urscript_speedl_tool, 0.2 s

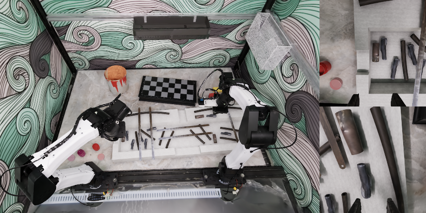R 306 815 515, -8 99 11, 11 -10 99, 28. L -191 762 356, -2 96 28, 100 0 8, 36. Camera 918, 1 83 55, 100 -1 0

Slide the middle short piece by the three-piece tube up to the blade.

speedl(in_tool([0.003, -0.003, 0.025, 0.05, 0.00, -0.06]), a=5) # right
rq_move(179) # right
speedl(in_tool([0.000, 0.000, 0.000, 0.00, 0.00, 0.00]), a=5) # left
rq_move(157) # left
